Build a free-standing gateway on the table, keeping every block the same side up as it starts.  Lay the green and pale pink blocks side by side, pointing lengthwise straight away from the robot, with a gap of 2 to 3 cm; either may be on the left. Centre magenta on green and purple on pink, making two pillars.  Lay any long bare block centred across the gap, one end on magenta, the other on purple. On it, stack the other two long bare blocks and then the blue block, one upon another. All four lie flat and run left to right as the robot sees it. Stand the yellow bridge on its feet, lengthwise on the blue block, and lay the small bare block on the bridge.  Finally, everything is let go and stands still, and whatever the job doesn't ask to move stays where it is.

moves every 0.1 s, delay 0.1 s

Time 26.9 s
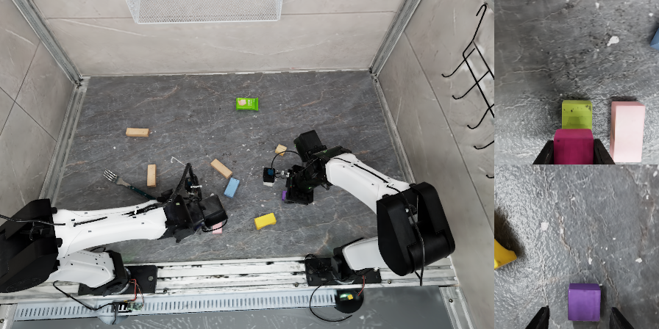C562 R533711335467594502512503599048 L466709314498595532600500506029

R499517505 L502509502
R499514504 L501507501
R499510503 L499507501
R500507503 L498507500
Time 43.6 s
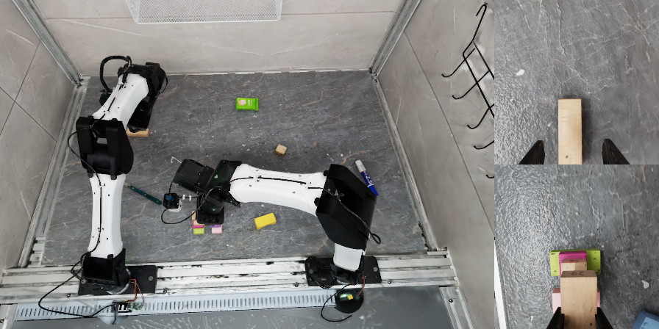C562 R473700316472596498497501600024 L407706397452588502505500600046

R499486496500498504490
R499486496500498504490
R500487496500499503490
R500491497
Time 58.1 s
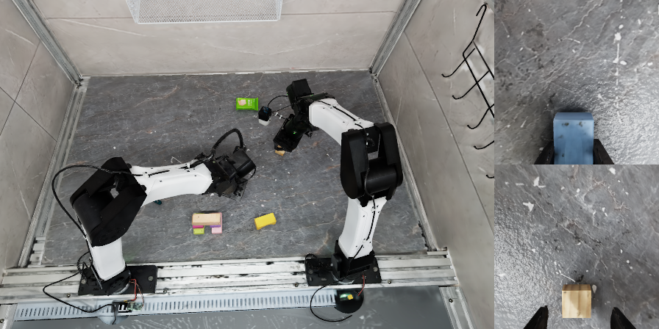C562 R529707380471595513547502588050 L490716343511595529593500463028

L496434491500512499492
L490423479501528498490
L484423467501542497490
L475441455500552500490
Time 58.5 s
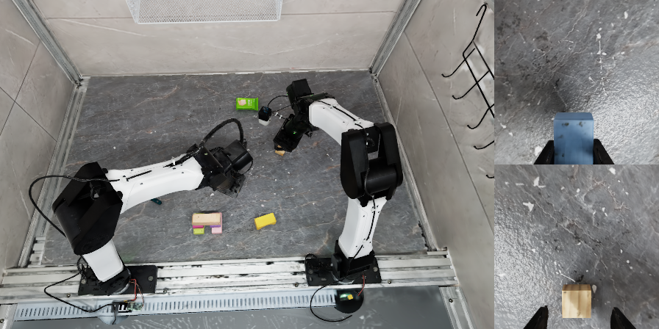C562 R529707380471595513547502588050 L489698340518594527585499447028

L470460448499558502490
L467477443498561504490
L469483442498562504490
L474491447498557502490
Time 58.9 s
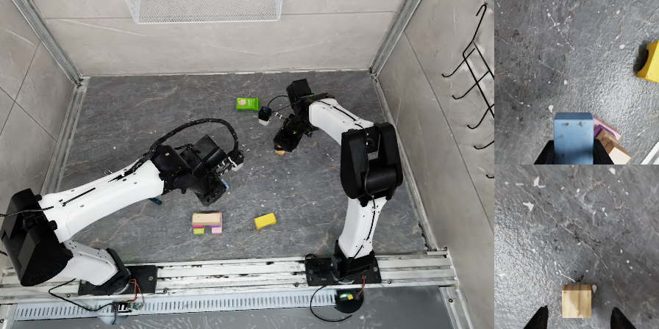C562 R529707380471595513547502588050 L479687326528595515547500411028

L479498453499551500490
L486506466498536500490
L492509477499524499490
L498504487499514498490
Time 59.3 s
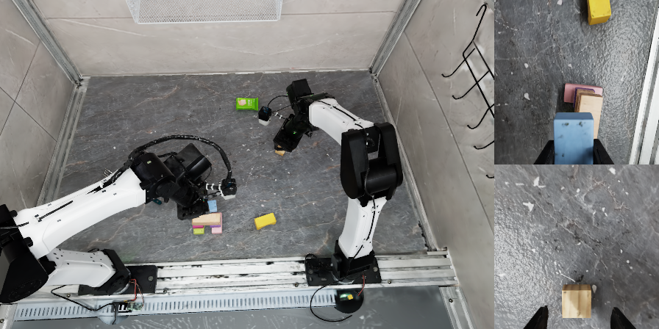C562 R529707380471595513547502588050 L474690316528596501510499401028

L501498492500509496490
L504492496500506495490
L504492496500504495490
L503492496500503496490
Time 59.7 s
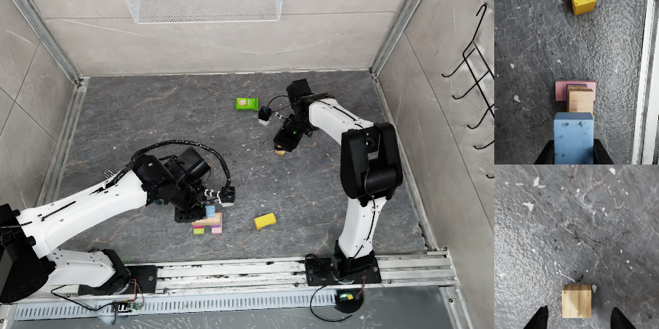C562 R529707380471595513547502588050 L473691315528596499505498400028

L503492496500503496490
L503493497500502497490
L502495497
L501497498
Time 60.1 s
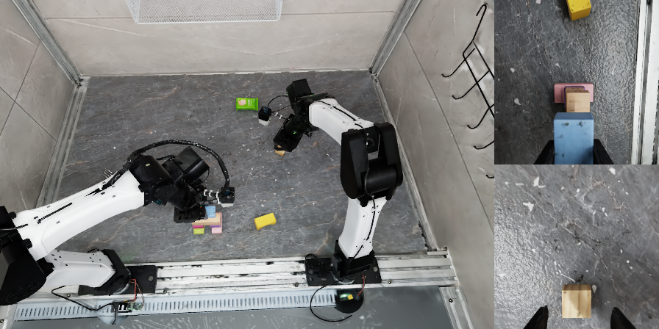C562 R529707380471595513547502588050 L474690314531595499503498400028

L501498499
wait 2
L502506498501499500490
L503514496501497500490
L502518497501497500490
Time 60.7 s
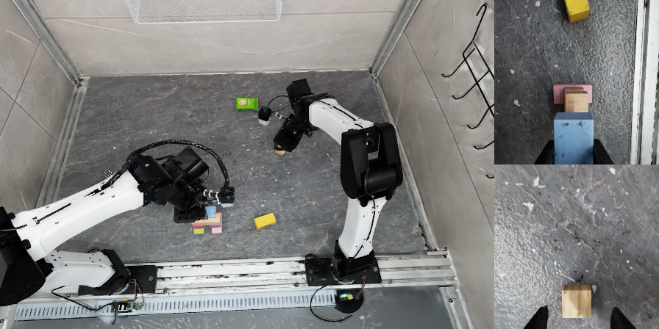C562 R529707380471595513547502588050 L474691313532595499503498400028

L501519499500497500490
L502513503501497500490
L502510505502497499490
L502507504501497500490
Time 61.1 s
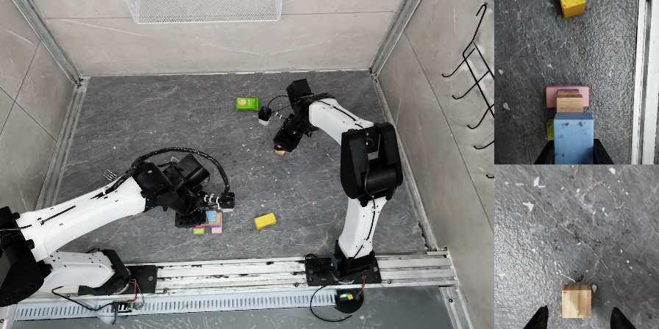C562 R529707380471595513547502588050 L474694312532595499503498400028

L501507503
L501505503
L500505503
L499505502
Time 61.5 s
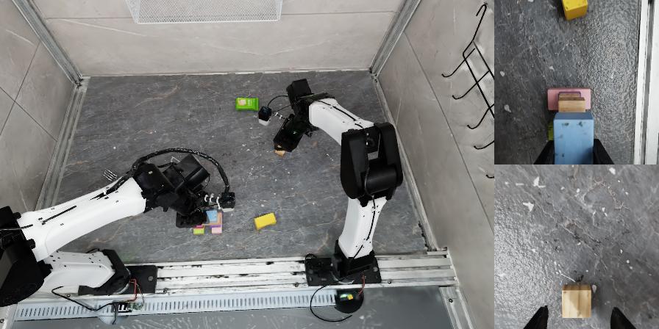C562 R529707380471595513547502588050 L474695313533595499503498400028

L499505502
L499505502500498501528
L499504502501498501528
L499493501501499502519
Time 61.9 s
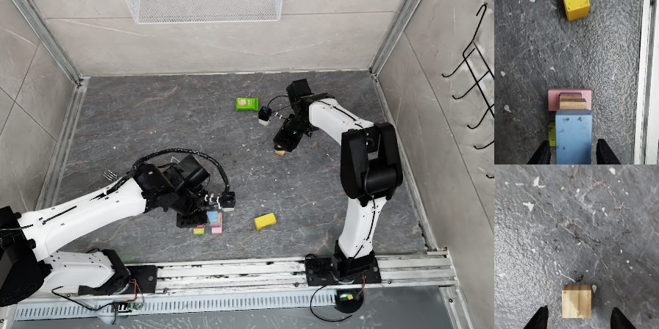C562 R529707380471595513547502588050 L474695313533594500505498400054

L499481501
L512467500500497501500
L526456501500494500500
L549478499499488501496
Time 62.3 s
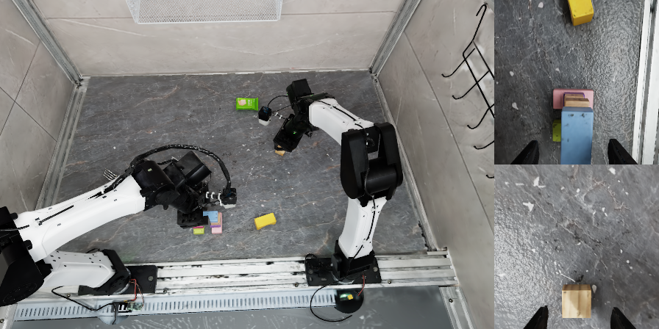C562 R529707380471595513547502588050 L481686314534594503508500400054

L562505499498483503500
L569530500498480504494
L575535506500477501500
L567528511503479496500
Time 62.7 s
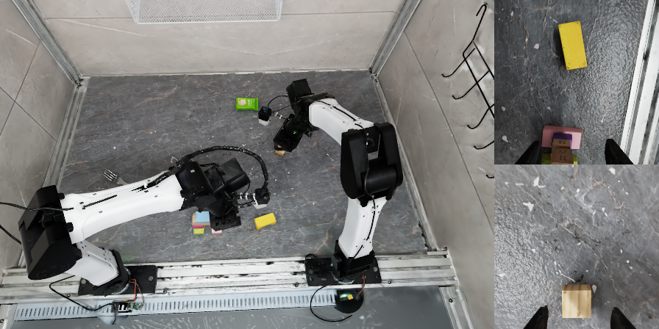C562 R529707380471595513547502588050 L498696311526597501520496402048

L558521513504481494500
L537514512504487494500
L525509510504491495500
L515501508503495495500
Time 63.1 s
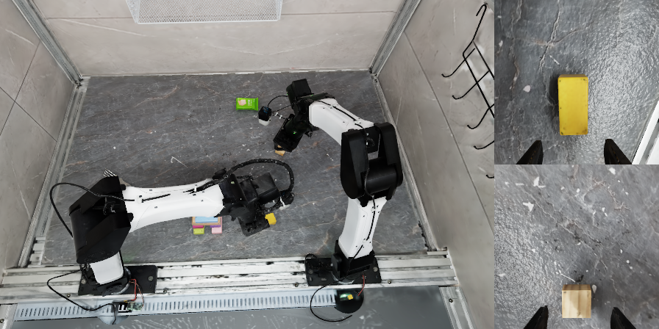C562 R529707380471595513547502588050 L511705314527596507533497406048

L510497506503497496500
L507498503502499498500
L504499502
L503499502
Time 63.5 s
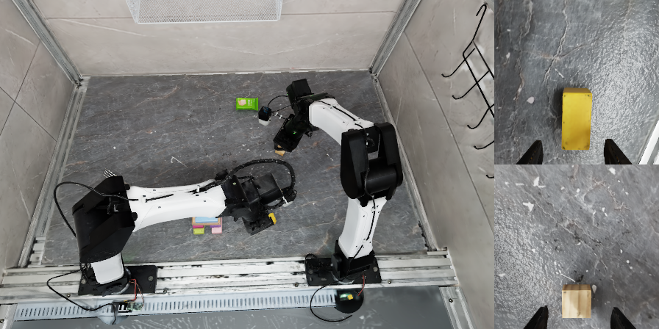C562 R529707380471595513547502588050 L513705315530595508536497407048

L502499502
L502499501
L502499501
L503499501
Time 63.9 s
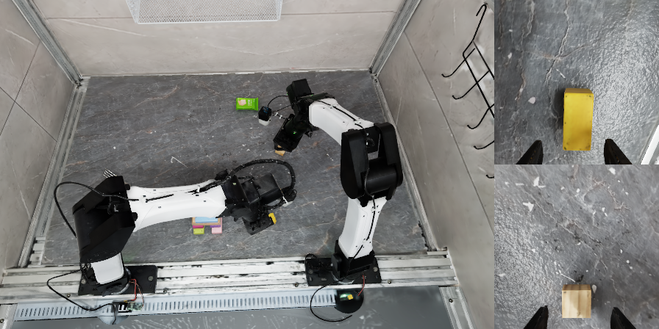C562 R529707380471595513547502588050 L513705315529595509536498407048

L502499501
L503498501
L503497501
L502497501
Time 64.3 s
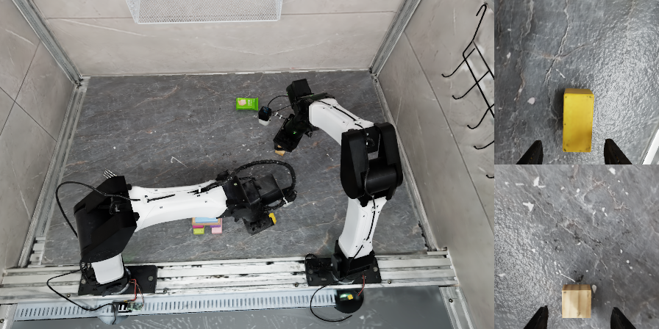C562 R529707380471595513547502588050 L513705315529595509536498407048

hold
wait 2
L506505499500502500500
L512510499500503500500
L511515499500503500500
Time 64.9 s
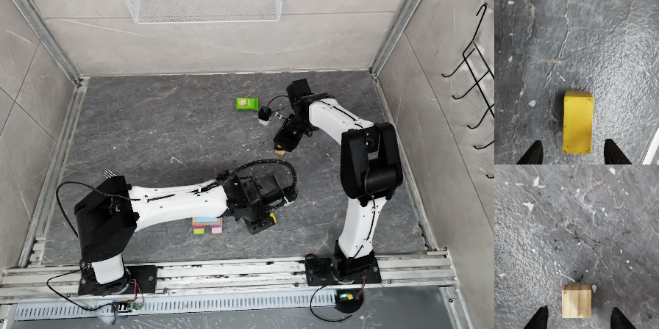C562 R529707380471595513547502588050 L514706315529595510535498406048

L506518499
L502517500
L500518499
L496519498
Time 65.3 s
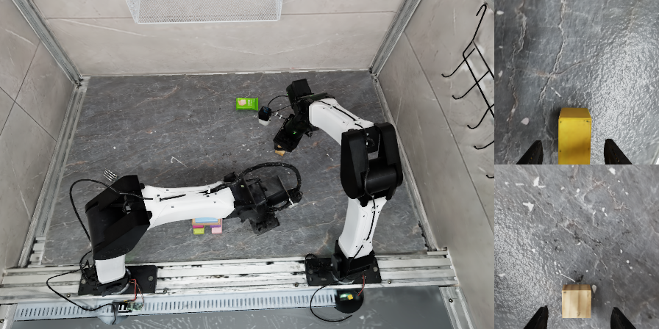C562 R529707380471595513547502588050 L518709316531594510535499406048

L494519497
L494514497
L495510497
L494509497
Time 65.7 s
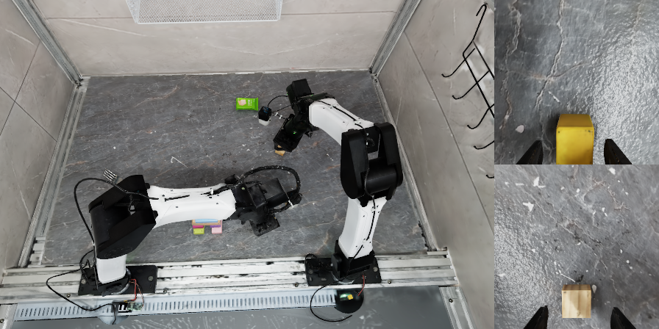C562 R529707380471595513547502588050 L518712316531594510534499406048

L493509497
L493509497499502502500
L492509497499502503500
L494508497
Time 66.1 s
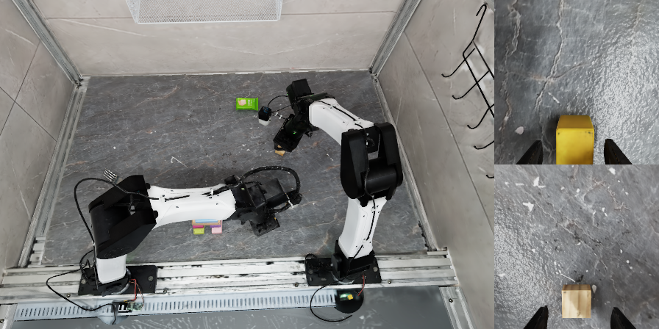C562 R529707380471595513547502588050 L517713316531595510534499406048

L496504498
L497503498499500501470
L498501499499500500470
L499491499500500500485
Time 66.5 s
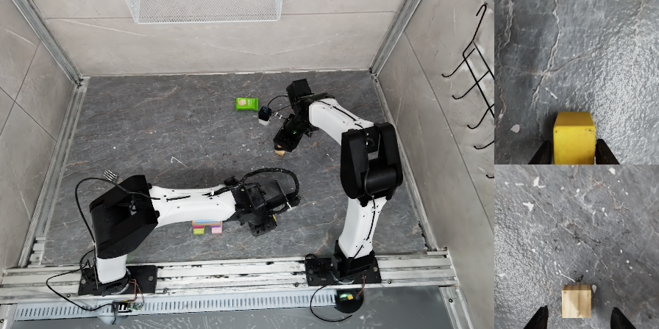C562 R529707380471595513547502588050 L516714315530595510533499406028

L499481500500500500492
L495459500500501500492
L492437500500502500492
L477420501501505498490
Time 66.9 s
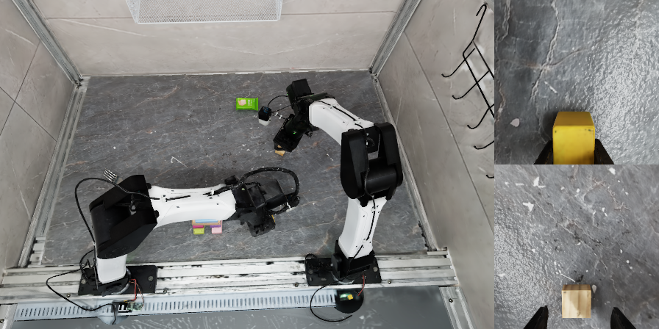C562 R529707380471595513547502588050 L515710315526596508532499405028

L461413500501509496490
L438426499500512498490
L425442499499514500490
L417463495498516503490
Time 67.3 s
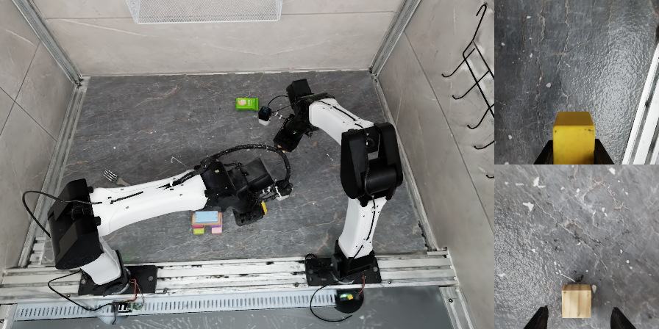C562 R529707380471595513547502588050 L499684316533594508522501403028

L416475492498518504490
L431488490498517503490
L445498489498516501490
L467506489498512500490
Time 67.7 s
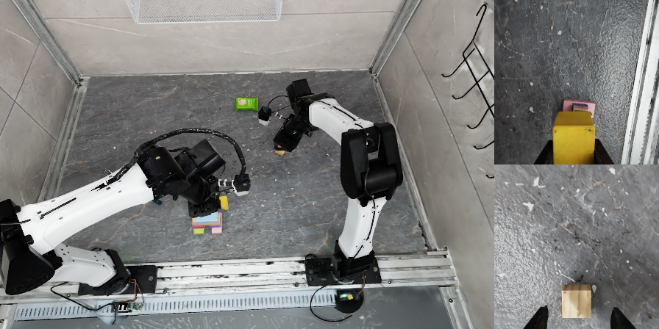C562 R529707380471595513547502588050 L479681316531595504511501401028

L482510491498509500490
L494504494499506498490
L499497497499503497490
L501493499500501496490
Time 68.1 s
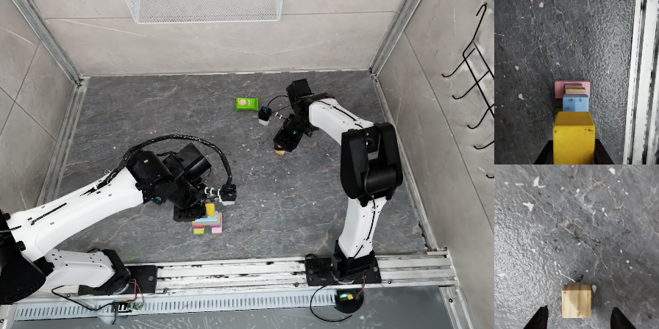C562 R529707380471595513547502588050 L474685313528596499504498400028

L502492500500500496490
L502492500500500496490
L502492500500500496490
L502492500501499497490
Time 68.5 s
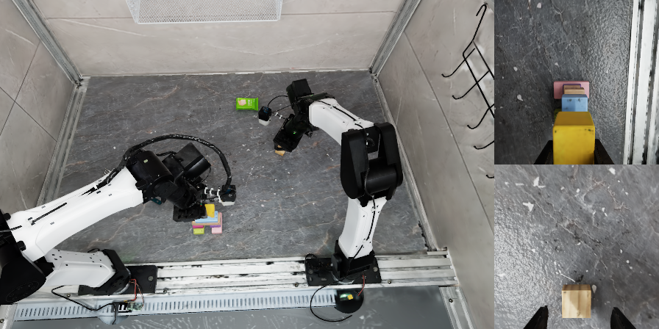C562 R529707380471595513547502588050 L474685313529596499503498400028

L502493500501500497490
L501495501
L501497501
L501499501
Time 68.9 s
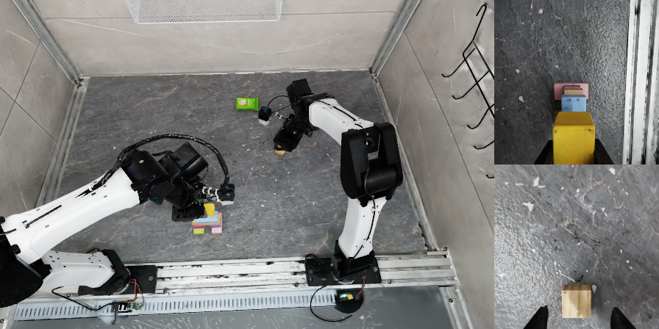C562 R529707380471595513547502588050 L474684313531595499503498400028

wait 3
R501509498 L503506500
R502519496500499499500 L505514500
R502525495 L505518499
R503528494 L502523498
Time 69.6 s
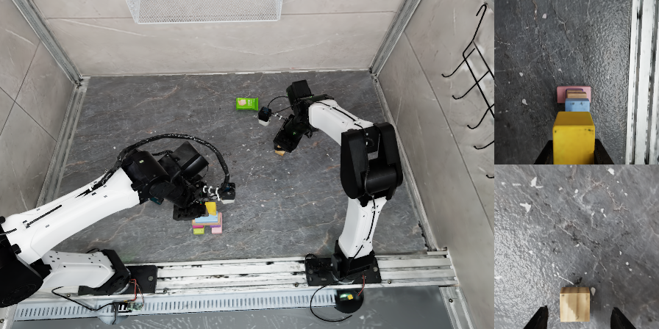C562 R530710379471595514547502588050 L475685314533594501503500400028

R502523498 L500520498
R501520498 L500516498
R501517497 L500513498
R502514496 L499511497498499503490
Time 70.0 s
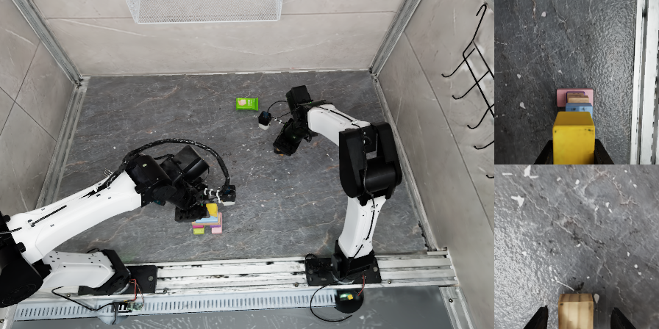C562 R530713380470594515547500588050 L476687314534594501504500400028

R502513495497499499500 L498511496498499503490
R502513494497499499500 L498511496498499503490
R502513494497499499500 L498511496498500503490
R502511494497499499500 L498509496498500503490
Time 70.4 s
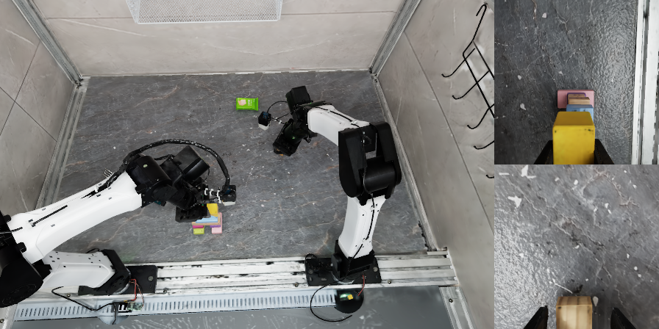C562 R530714379471594515546501589050 L476688314534594501503500400028

R502507496 L498506498499499502528
R501502499 L499503499500499501528
R500500499500500500469 L499492500500499501519
R500500499500500500469 L499482501
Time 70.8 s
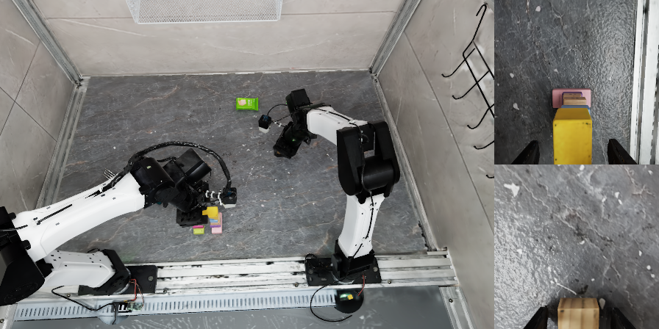C562 R530716379471595513546502589036 L475690313532595499504498400054

R500490499500500500484 L497460502501498501500
R500480499500500500492 L496442503501497501500
R495457495500499500492 L475456511500482501500
R491435491500497500492 L452480517498468503500
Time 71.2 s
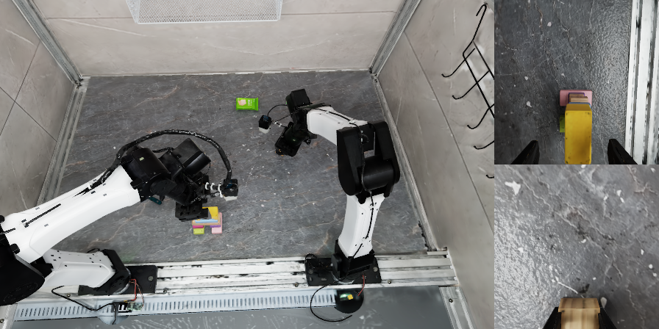C562 R530715378472595511546504589028 L477676316536593504507501400054

R476422478502493501490 L433507521496458505500
R463419462503490501490 L429515524497454504500
R451433444501487501490 L433519526498455502500
R448446437499487500490 L436519529500456501500
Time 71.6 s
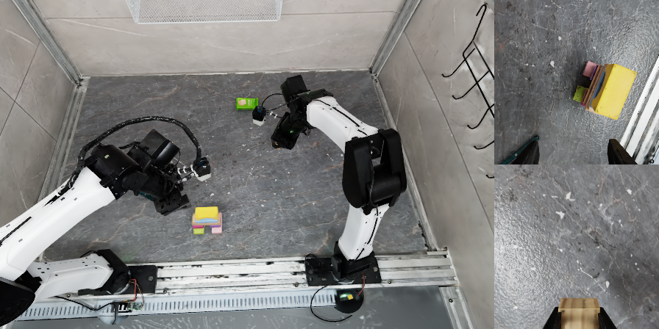C562 R521695370470595511536500593028 L456680322528595513551497414054

R449456437498489500490 L438518533502459501496
R450459438499490500490 L439517534503461500500
R450460439500491500490 L440517535504466500500
R449459440501491501490 L441516534504470500500
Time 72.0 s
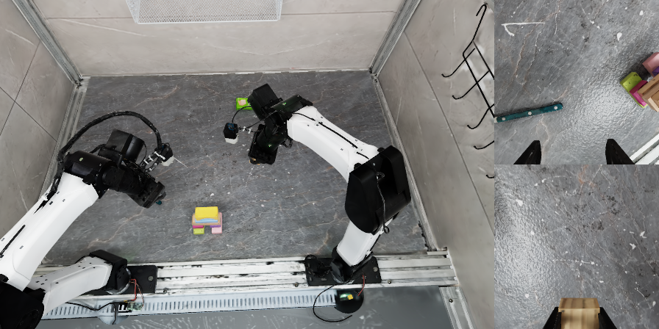C562 R503686350470595503519503598028 L435688331519596522583496444051

R449462441501492502490 L452513529504480501500
R450465441501492502490 L463512524504488501500
R450469441501492502490 L480507515503497501500
R450473441501492502490 L490502509503501501500
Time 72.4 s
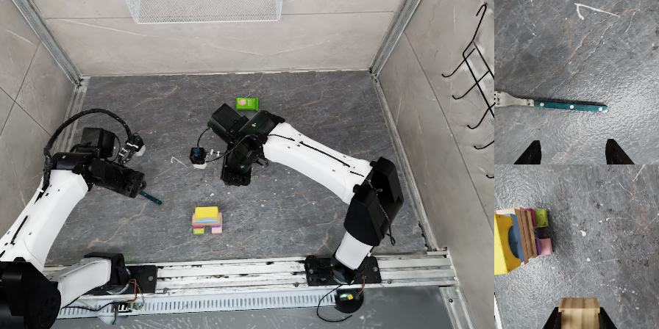C562 R485679329469595499503502600028 L422693337513595527593498463051

R458485452500494501490 L497498505503503500500
R466498462499496499490 L498498503
R481507479 L498498502
R489508490 L499498501
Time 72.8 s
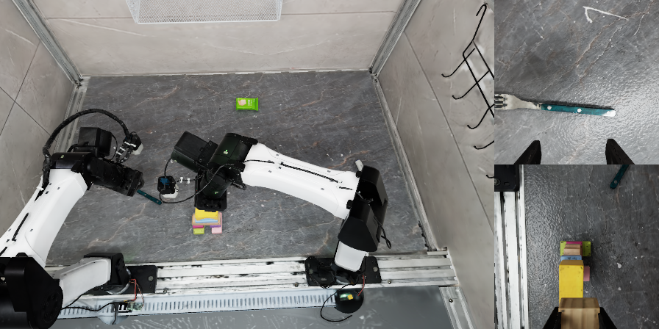C562 R474678314470595496493502600028 L421693338513595528592498462051

R494501497501503502490 L499498501
R495498499501502502490
R496496498
R495494498501501503490
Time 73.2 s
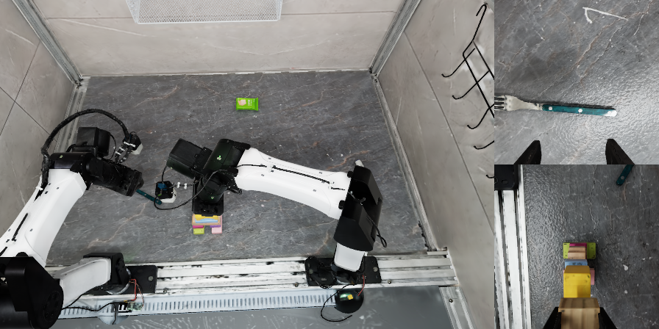C562 R473680314471596496494502600028 L421693338514595528592498461051

R495494498501501503490
R495494498
R497495498
R498495499
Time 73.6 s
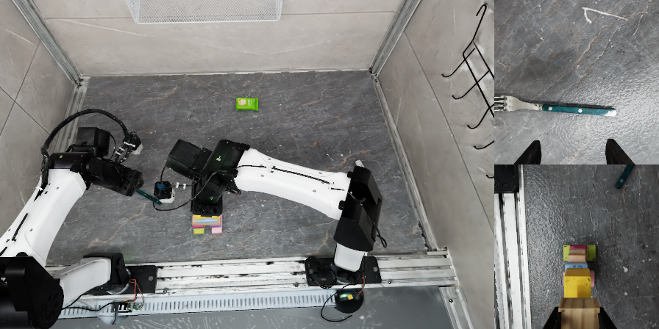C562 R472679314470595496495502600028 L421693338514595528592498461051

R499495500
R500495500
R500496500
R500496500
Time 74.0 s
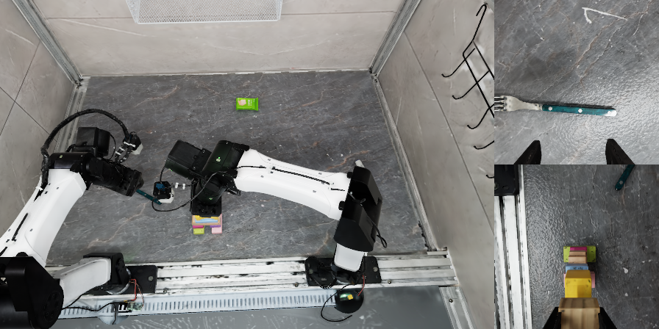C562 R472679314469595497495502600028 L421692338514595529592498461051

R500496500
R500496500
R501496500
R500497500
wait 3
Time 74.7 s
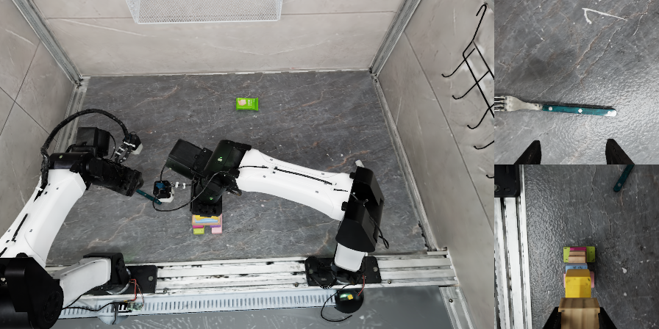C562 R472678314468595497495502600028 L421692338514595529592498461051

hold
R503509499500501499490
R507518498500502499490
R507523498
R504522500
R497513502
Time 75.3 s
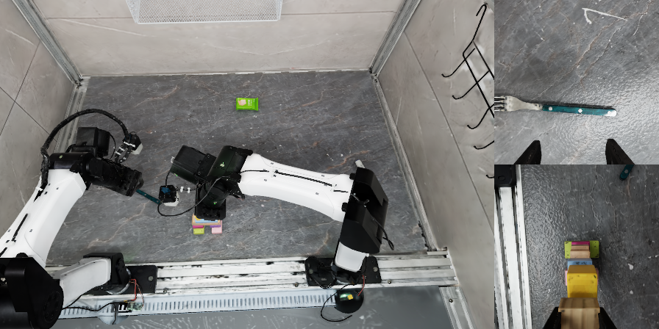C562 R475684313471596497496502600028 L421692338514595529592498461051

R496508502
R497504502
R499504501
R501503500
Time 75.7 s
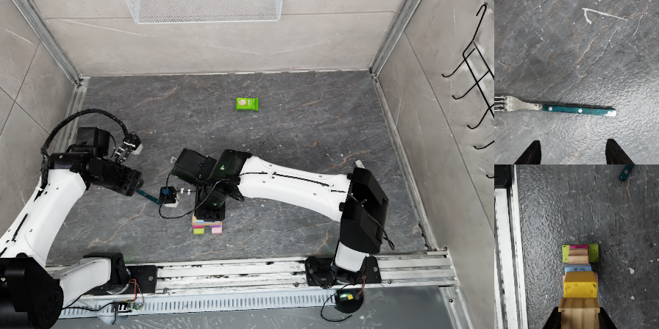C562 R473685314469595498496501600028 L421692338514595529592498461051

R501504500
R502503500
R502503499
R502503499500501500528
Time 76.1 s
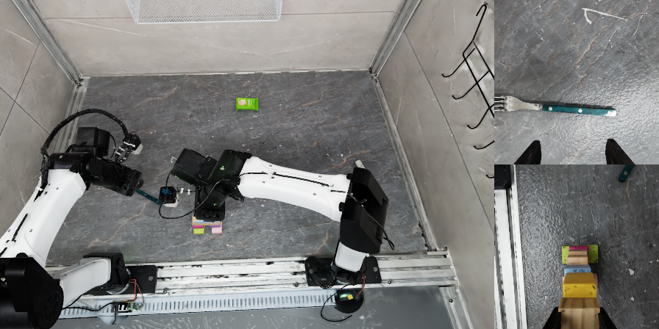C562 R474686314469595498497501600028 L421692338514595529592498461051

R501501500500501500528
R501491500500500500518
R499481500
R506463498
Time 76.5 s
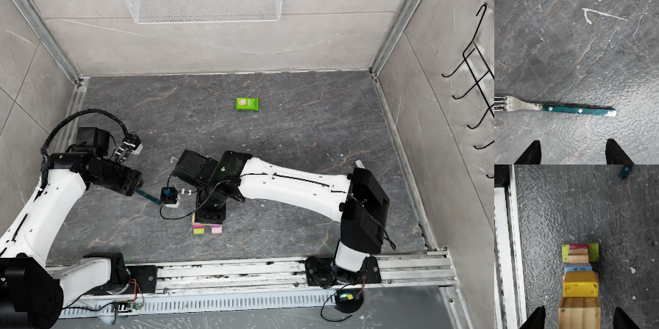C562 R474685313469595498497501600055 L421692338514595529592498461051

R513448495
R540460484500500499496
R565477475
R581497469498500495494
